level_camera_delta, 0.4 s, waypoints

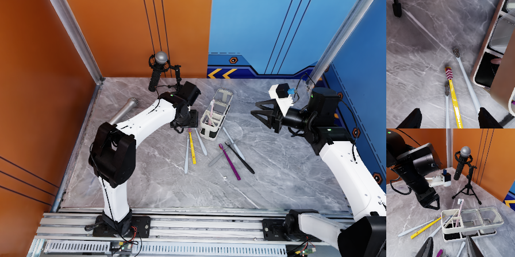R 210 550 421, -81 27 51, 53 0 85, 34. L -29 734 489, 12 93 34, 99 -11 -6, 61. Camera 849, 0 85 53, 100 0 0

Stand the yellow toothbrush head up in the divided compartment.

R500500500500500500499 L492526518465480511501
